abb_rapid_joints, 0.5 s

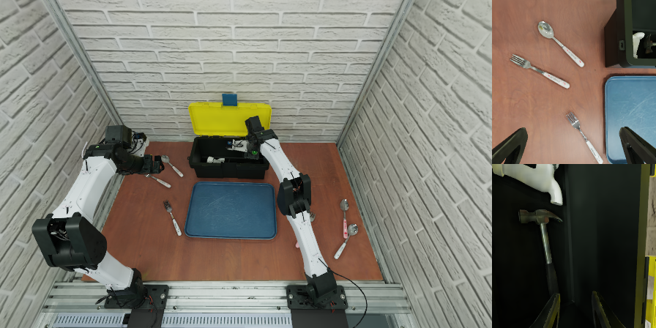R joints 22 148 148 -57 -4 -68, 577 -67 119, 48 27 -83, 87 -8 48, 34. L joints 4 93 89 -58 9 2, 398 307 218, 47 -12 -88, -3 -99 12, 90. Camera -121 -58 895, 62 -1 -78, 0 -100 1
T_ROB_R: MoveAbsJ [21.7,148.0,148.5,-56.7,-3.9,-67.8], vmax, fine, tool0;
T_ROB_R: g_MoveTo 34.0;
T_ROB_L: MoveAbsJ [4.3,93.1,89.1,-58.1,8.6,1.9], vmax, fine, tool0;
T_ROB_L: g_MoveTo 90.0;

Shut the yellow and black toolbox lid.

T_ROB_R: MoveAbsJ [21.4,136.6,148.5,-54.8,-0.1,-69.9], vmax, fine, tool0;
T_ROB_R: g_MoveTo 36.8;
T_ROB_L: g_MoveTo 92.2;
